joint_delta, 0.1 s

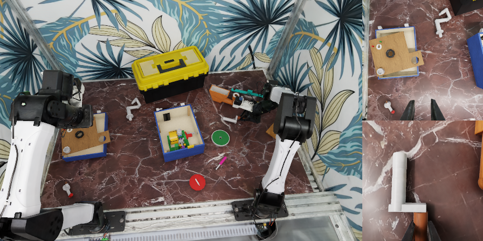R joints -17 124 86 -48 -31 -84, 418 -339 15, 18 48 -86, 93 -38 -1, 16. L joints -7 73 93 -81 -4 -6, 272 285 304, 47 1 -88, 0 -100 -1, 22. Camera -139 -7 882, 55 -3 -84, -8 -100 -1

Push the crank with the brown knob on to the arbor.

R500500500500500500484 L500500500500500500499
